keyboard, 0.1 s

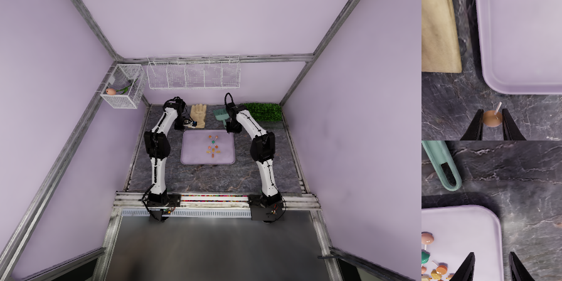R 135 791 443, -2 100 -1, 100 2 -9, 42. L -232 791 482, -5 100 3, -2 3 -100, 21. Camera 850, -2 90 44, 100 3 0

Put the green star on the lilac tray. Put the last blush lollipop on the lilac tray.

R> d13 w3 L> d13 s4 q1 x11
